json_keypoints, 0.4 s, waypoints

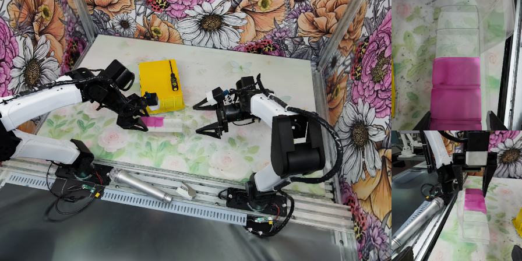R 172 -72 187, -27 95 -17, 96 27 -2, 95. L 156 108 145, 9 -56 -82, -98 -18 1, 54. Camera -314 -138 852, 55 8 -83, 18 -98 2
{"right": {"points": [204.5, -185.2, 207.8, 116.6, -87.4, 187.9, 226.8, -55.9, 186.1]}, "left": {"points": [145.0, 175.0, 243.6, 119.4, 101.4, 145.1, 192.7, 114.5, 144.3]}}

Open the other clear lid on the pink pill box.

{"right": {"points": [224.8, -239.7, 234.9, 177.1, -119.9, 202.4, 291.2, -130.0, 199.6]}, "left": {"points": [143.1, 179.2, 250.2, 165.3, 112.4, 151.7, 193.1, 130.4, 151.3]}}
